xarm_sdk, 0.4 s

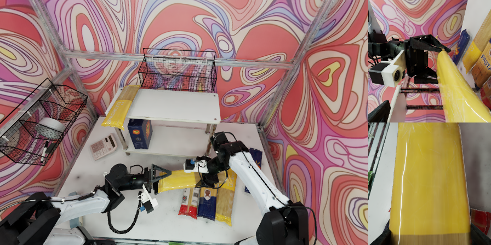R 250 -114 185, -8 60 -80, 99 14 1, 76. L 225 -1 213, 16 -99 -1, -1 0 -100, 93. Camera -61 -64 861, 68 2 -74, 5 -100 2
right.set_servo_cartesian([250.4, -114.0, 185.4, 179.3, -37.2, 98.5])
right.set_gripper_position(691)
left.set_servo_cartesian([224.9, -0.9, 213.3, -90.3, -0.4, -170.9])
left.set_gripper_position(846)

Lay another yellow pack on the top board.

right.set_servo_cartesian([251.2, -98.6, 210.7, 175.9, -42.8, 101.9])
right.set_gripper_position(322)
left.set_servo_cartesian([228.6, -4.1, 209.6, -91.0, -0.7, -170.3])
left.set_gripper_position(850)
